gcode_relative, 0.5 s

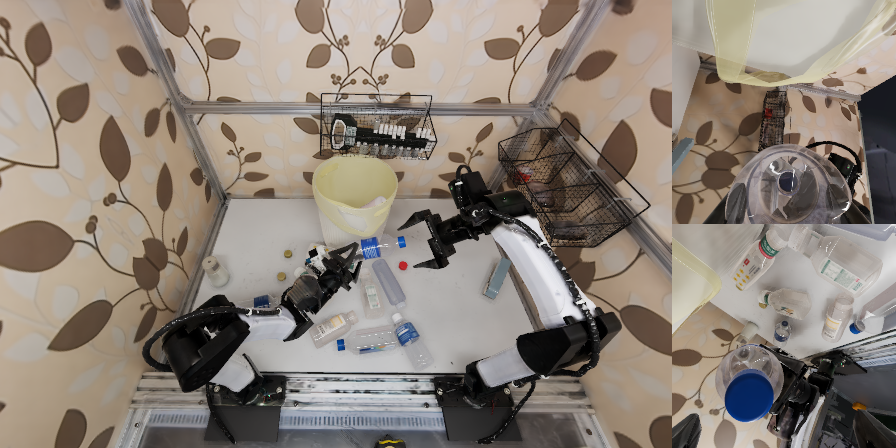R 274 -120 306, 10 69 -72, -81 -36 -46, 94. L 289 12 252, 73 -66 16, 5 30 95, 49. Camera -126 65 883, 63 0 -77, 1 -100 0

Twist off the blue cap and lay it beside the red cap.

T1 G91 G1 X-0.1 Y0.4 Z1.6 A10.9 B-6.8 C4.6 S56.2
T2 G91 G1 X1.1 Y0.2 Z0.7 A-0.5 B0.5 C-0.3 S30.4
